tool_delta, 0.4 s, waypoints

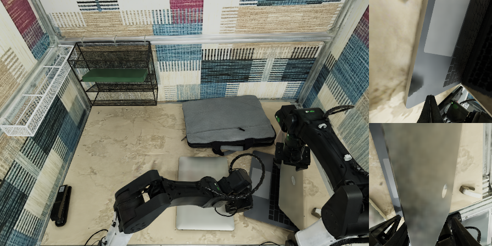R 344 701 381, 16 99 -5, 94 -17 -31, 51. L 220 831 292, 67 74 2, 74 -67 2, 0. Camera 876, -2 77 64, 100 3 0

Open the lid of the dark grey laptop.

R495598478507503498489 L502488515502500497500
